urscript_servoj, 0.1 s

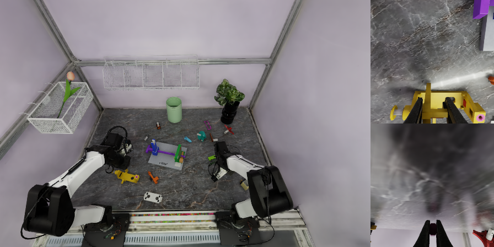R joints 13 84 36 -29 25 -118, 264 -319 19, 30 -37 -88, 79 61 1, 11. L joints -9 76 48 -48 0 6, 259 259 79, 24 -6 -97, -26 -97 0, 27. Camera -117 -55 878, 63 -1 -77, -2 -100 0
servoj([0.2195, 1.4594, 0.6370, -0.5130, 0.4343, -2.0585]) # right
rq_move(224) # right
servoj([-0.1602, 1.3210, 0.8414, -0.8350, 0.0040, 0.1011]) # left
rq_move(179) # left

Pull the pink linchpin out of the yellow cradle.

servoj([0.2195, 1.4594, 0.6370, -0.5130, 0.4343, -2.0559]) # right
rq_move(255) # right
rq_move(254) # left
